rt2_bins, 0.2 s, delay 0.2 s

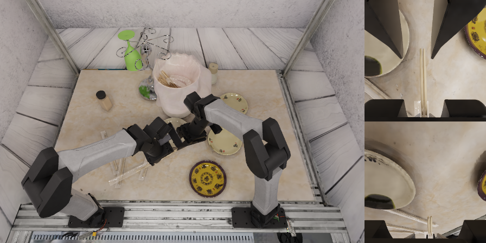R 261 4 94, -18 38 -91, -88 -47 -2, 33. L 205 90 66, 14 -28 -95, -88 -47 1, 12. Camera -82 -18 866, 51 0 -86, 0 -100 0

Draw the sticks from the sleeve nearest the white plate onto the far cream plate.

0 122 134 121 127 130 132 139 128 128 128 128 128 128 226
